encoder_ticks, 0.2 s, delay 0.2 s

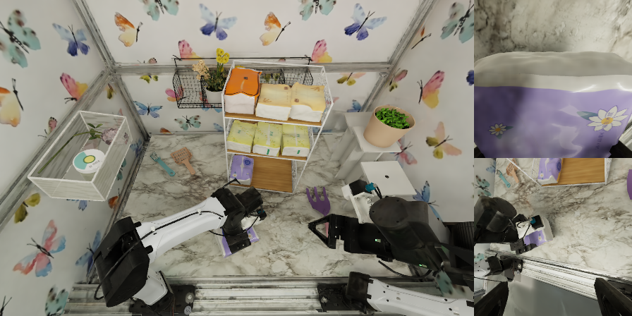R joints 60 51 83 -81 9 60, 116 -157 317, 45 49 -75, 8 -86 -51, 89. L joints -54 93 68 -63 2 14, 175 72 90, 1 -5 -100, -92 -39 1, 84. Camera -51 62 797, 63 0 -78, -1 -100 0
2733,2630,2987,1125,2152,2730,89,1435,3103,2820,1336,2072,2204,84

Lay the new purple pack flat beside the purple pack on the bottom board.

3011,2605,2712,1323,2638,3136,89,1464,3146,2957,1353,2167,1759,60
